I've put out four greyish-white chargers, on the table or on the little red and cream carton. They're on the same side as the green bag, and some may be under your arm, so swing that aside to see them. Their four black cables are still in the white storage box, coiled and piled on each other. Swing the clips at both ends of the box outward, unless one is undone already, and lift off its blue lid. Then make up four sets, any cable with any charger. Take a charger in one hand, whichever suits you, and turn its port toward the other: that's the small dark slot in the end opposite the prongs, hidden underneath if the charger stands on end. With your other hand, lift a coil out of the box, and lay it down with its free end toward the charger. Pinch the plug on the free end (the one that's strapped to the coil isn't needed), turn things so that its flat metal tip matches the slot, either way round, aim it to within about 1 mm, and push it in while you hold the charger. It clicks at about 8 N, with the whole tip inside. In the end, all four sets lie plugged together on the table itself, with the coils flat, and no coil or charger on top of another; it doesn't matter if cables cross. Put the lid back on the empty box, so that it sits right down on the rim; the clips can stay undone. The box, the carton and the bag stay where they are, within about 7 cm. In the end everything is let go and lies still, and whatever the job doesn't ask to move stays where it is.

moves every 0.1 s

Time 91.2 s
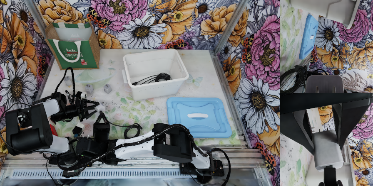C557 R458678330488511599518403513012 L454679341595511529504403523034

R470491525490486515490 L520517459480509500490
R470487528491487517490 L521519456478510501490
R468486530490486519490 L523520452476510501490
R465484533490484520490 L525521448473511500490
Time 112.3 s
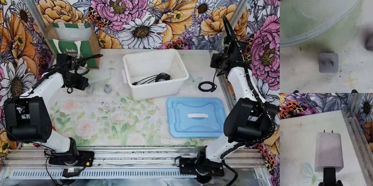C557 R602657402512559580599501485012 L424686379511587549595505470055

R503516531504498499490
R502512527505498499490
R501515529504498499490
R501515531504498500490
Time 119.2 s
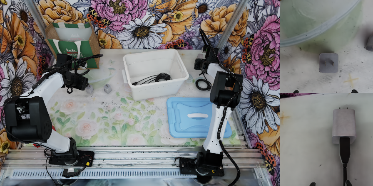C557 R600702436506568573599502490029 L424686379511587549595505470055

R482421494506495498500
R489421502511496497500
R486415500510496498500
R493428501509498498500
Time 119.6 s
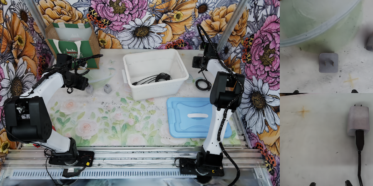C557 R593694432502572569600503494029 L424686379511587549595505470055

R482416495507496498500
R486419499510496498500
R492426503512497498500
R487420497510497498500
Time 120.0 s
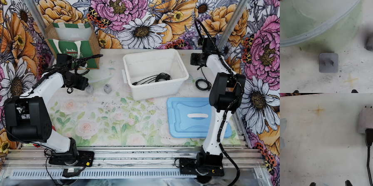C557 R587686429498575566600504498029 L424686379511587549595505470055

R492429498510498498500
R479419491507495498500
R484424494509496498500
R475418488507495498500
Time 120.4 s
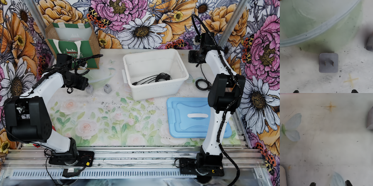C557 R580679425495578562600504503029 L424686379511587549595505469055

R485429491508497498500
R481433487507496498500
R479436484505496498500
R474436481504495498500
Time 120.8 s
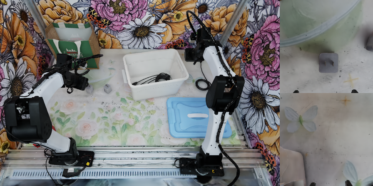C557 R571673420491582556600505508029 L424686379511587549595505469055

R480437487507496498500
R480442484506496498500
R480446481504496498500
R475443479503496498500
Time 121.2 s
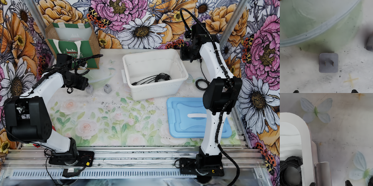C557 R562666415489585551599504514029 L424686379511587549595505469055

R477447484505496499500
R476459483503496498510
R478473481500497498510
R475476479499497497506
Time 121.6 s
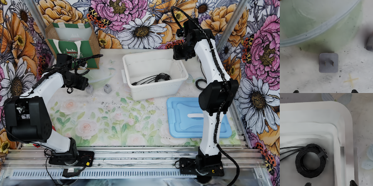C557 R551660408486588545598504522039 L424686379511587549595505469055

R482476487502498498500
R480482488502498498500
R480488488501498498500
R477490487501498497500
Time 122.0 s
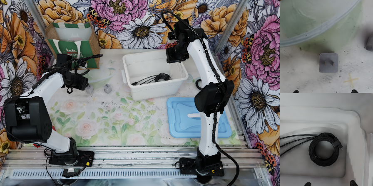C557 R542661401486591539596503527039 L424686379511587549595505469055

R481489490502498498500
R483490492502499498500
R489491495502500499500
R491491497502500499500
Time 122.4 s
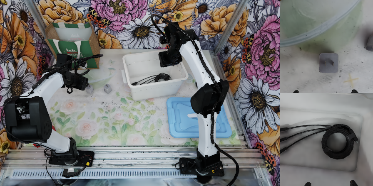C557 R534663395486594532595503532039 L424686379511587549595505469055

R492489499503500499500
R492486500505500499500
R494482502506501500500
R496480504507501501500
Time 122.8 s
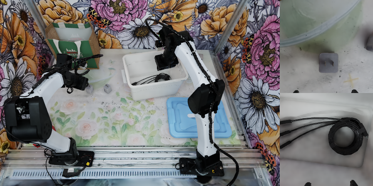C557 R530666392487595527594502535039 L424686379511587549595505469055

R498480505507502501500
R497481506508501501500
R496481506508501501500
R497481507508501501500
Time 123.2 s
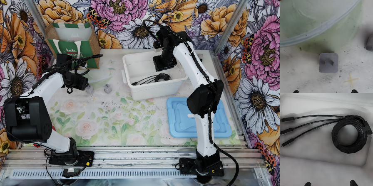C557 R528666391487596526593502536039 L424686379511587549595505469055

R500481508508502501500
R503481509508502501500
R504480510508502501500
R503480510508502501500
R503480510508502501500
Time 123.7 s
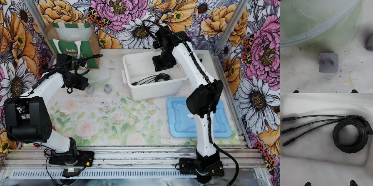C557 R528665391488595527593502536039 L424686379511587549595505469055

R503482509508502501500
R503487507506502501500
R502490505504501501500
R501491503503501501500
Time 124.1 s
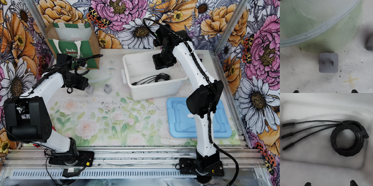C557 R528664392488594531594501535039 L424686379511587549595505469055

R500491501503500501500
R500493500
R501495499
R501496498
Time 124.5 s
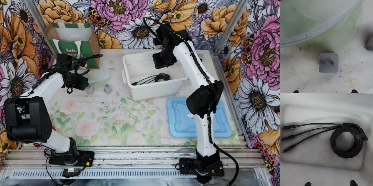C557 R528663393488594533594500534039 L424686379511587549595505469055

R501496498
R501499498
R501502499
R500504499
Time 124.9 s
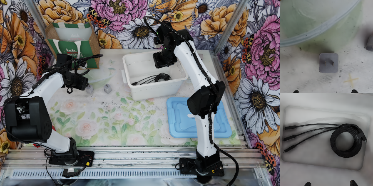C557 R528661393487593534594500534039 L424686379511587549595505469055

R500503500
hold
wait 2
R501516502496494498500 L501507502501500499505
R503531503493488496500 L502513505502501498505
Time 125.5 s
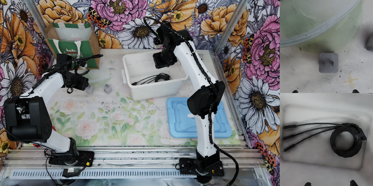C557 R528662393487594533593500536039 L424686379512587549595504469059

R503531503493488496500 L503513505502501498500
R503544504490485495500 L504513509503501497500
R501553504488482494500 L505511512505501496500
R499547503489485495500 L504508511505501497500
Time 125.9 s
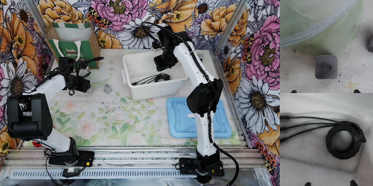C557 R530670394489596526588497547039 L425692380514586549595503468060

R500550502488483495500 L504512510505501496500
R500551502488481494500 L504514512506501496500
R500542501490484496500 L503511511505501496500
R501545501489483495500 L502513510504500497500
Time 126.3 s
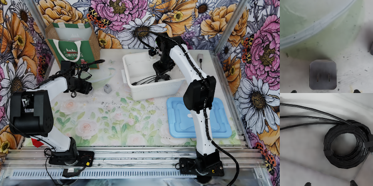C557 R531682395492598517580496560039 L427697381517585550595501467060

R502544500488482495500 L502512511504500498500
R501536500490485496500 L502510509504500499500
R502539497489485496500 L502511508503500499500
R503536494489486496500 L502509507503500499500
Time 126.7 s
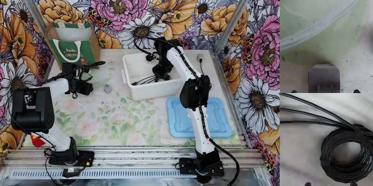C557 R531691397494599510571497571039 L427701383517584551594501467060

R502534496490487497500 L501508508503499499500
R502528495491491498500 L501506506
R502525493492494498500 L501507506
R502522493493496499500 L501509506
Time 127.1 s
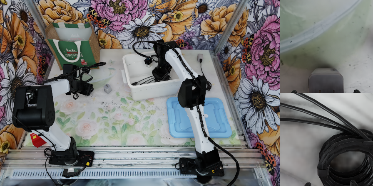C557 R532696398496600506565498576039 L427704384517584552595501468060

R501522493494498499500 L501512505
R501523493494498499500 L501511504
R501523494495499500500 L501505504
R500519496496499500500 L501501504
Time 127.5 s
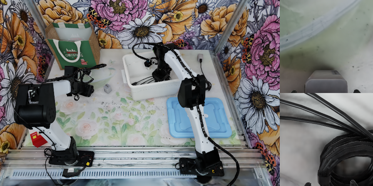C557 R532701396497600503564499577039 L427707384517584552595501468060

R500517497497499500500 L501499504
R500512498 L501500503
R500511497 L501500502
R500508496 L501500502
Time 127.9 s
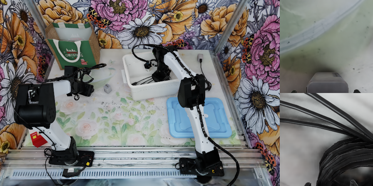C557 R532704397497600503564499577039 L426707385517583553595501468060

R500504497
R500504495
R501504495497499501500
R501504494497499500500
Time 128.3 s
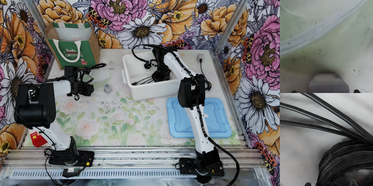C557 R532704397497600503564499577039 L426707385517583553595501469060

R500502495
R500501496
R500501496
R500501496
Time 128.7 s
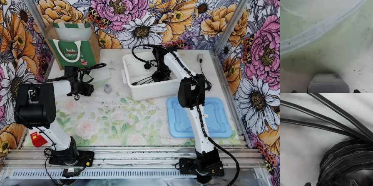C557 R532704396497600502564500577039 L426707385517583553595501469060

R500501497
hold
hold
hold
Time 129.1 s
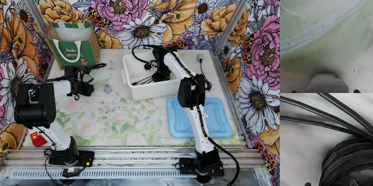C557 R532705396497600501563501577039 L427707385517583553595501469060

hold
hold
R500499501500500500460 L500500500500501500460
R500499501500500501460 L500500500500501500460
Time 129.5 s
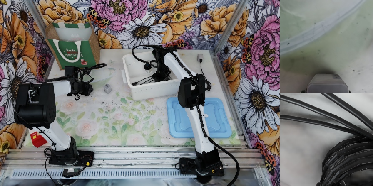C557 R532705395497600501563501577017 L427707385517583553595501469038

R500499501500500501483 L500500500500501500460
R500500501500500500484 L500500500500500500467
R500500501500500500484 L500500500500500500467
R499500501501500500484 L500500500500500500467
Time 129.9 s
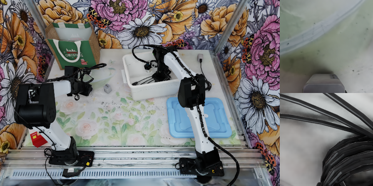C557 R532704395497600501563502577016 L427707385517583553595500468034

R500500502
R499501502
R499501502
R499501502
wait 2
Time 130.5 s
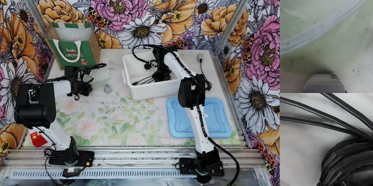C557 R532704396496600501563501577016 L427707385517583553595500468034

hold
hold
hold
R500486499 L499494498
R501470500 L499488497
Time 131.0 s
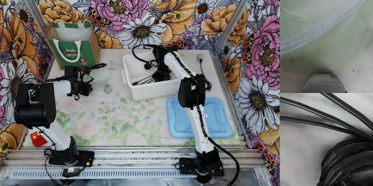C557 R532702396496600502563501577016 L427707385517583553595500468034

R501460500 L498484496
R501458497504500501490 L498479494
R505467487503500501490 L497474493
R506475483503500501490 L497471496
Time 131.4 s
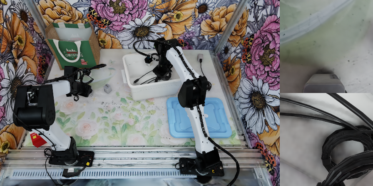C557 R532692395495600505564499577016 L427706381518585549595499468034

R501455500514500505490 L496470496501497497490
R498442509521500507490 L496470494498493494490
R497444511521500507490 L495472494497491493490
R497447508519500507490 L494473491496489492490
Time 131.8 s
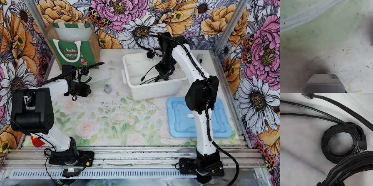C557 R532678394490597520564491577016 L427703377519587545596493473034

R498450507517500506490 L495476488495487491490
R498454505516500506490 L495477487494487491490
R498451503516500506490 L495477486494487490490
R499447500515500506490 L495477486494487490490
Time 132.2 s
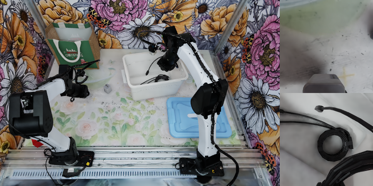C557 R533666394485594532564485575016 L426701371522590538597483485034

R499446501515500506490 L495477486494487490490
R499444500516500506490 L496477485494487490490
R498441500517500507490 L497477485493487490490
R498438500517500507490 L497478485493487490490
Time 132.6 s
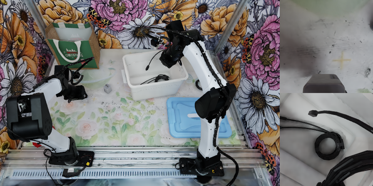C557 R533654393482589541565479573016 L425699366525592531596474499034

R498435499518500507490 L497479484493487490490
R498435499518500507490 L497479483493487489490
R499440496516500507490 L497479483493487490490
R499455497512500505490 L497479481492486488490
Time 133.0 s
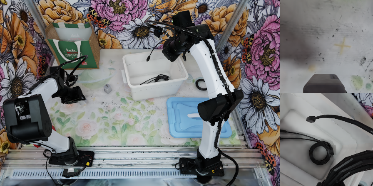C557 R533639393477581553566473570016 L424698360530592525593465514034

R499470498508500504490 L497478478491484487490
R499482499505500503490 L497478475490482485490
R499486500504500502490 L499478473489481484490
R498485500504500503490 L500479471489481484490
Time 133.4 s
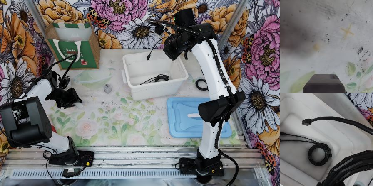C557 R533636392477580555566472569016 L422695353538590521583457535034

R498485500504500503490 L501480470488481483490
R498486501504500503490 L502481469488482483490
R498490501503500502490 L504483467487482482490
R499493500 L505485467487483482490
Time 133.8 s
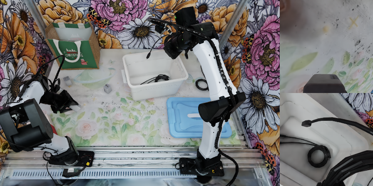C557 R533634392476579557566471569016 L419692346546586520568451554034

R499495500 L507486469488485484490
R500497500 L508487472489487485490
L509488479492492489490
L509488482494493490490
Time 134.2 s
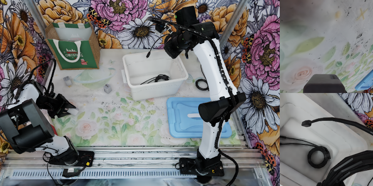C557 R533633392475578557567471568016 L419691340553583519556449566034

L509488483494493491490
L507489482494492491490
L507489482494492491490
L508489482494492491490
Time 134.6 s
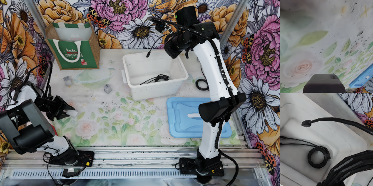C557 R533633392475578558567471568016 L418690337556581519549449571034

L508488483494493491490
L509489486495495492490
L509489489496497493490
L510490491497498494490
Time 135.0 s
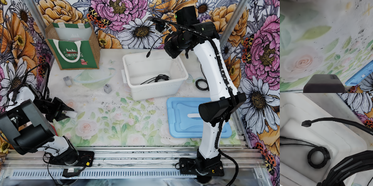C557 R533632392475578558567471568016 L418690336557580519545450574034

L509491492497498495490
L508491492498498495490
L508491492498498495490
L507492493498498496490
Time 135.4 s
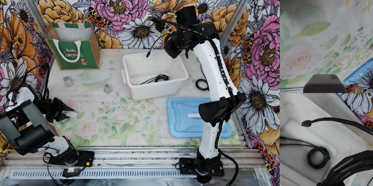C557 R533632392475578558567471568016 L419688335559578519543449575034

L506494494498499497490
L504496496
L502499498
hold
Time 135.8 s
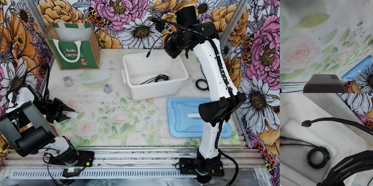C557 R533633392475578558567471568016 L421687333561577518541450576034

hold
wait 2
R490497490499500503490
R479494479498501506490
R471491470497501508490
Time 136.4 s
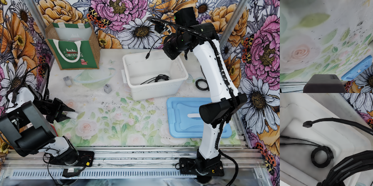C557 R530632389473578556568474569016 L421687333561577518541450576034

R475491476498501507490
R477491477498502508490
R477495476496503508490
R472496472495503509490
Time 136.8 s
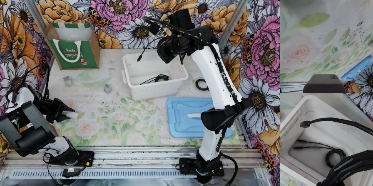C557 R522629380467577555570480569016 L421687333561577518541450576034

R476496478496502507490
R477496477496502507490
R477497476495503508490
R473497472495503509490
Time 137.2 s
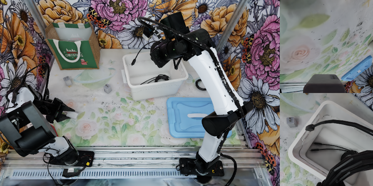C557 R514627372462576552571488569016 L421687334561577518541449576034

R478497479496503507490
R478499480496504506490
R476503480495505505490
R472506476493505504490
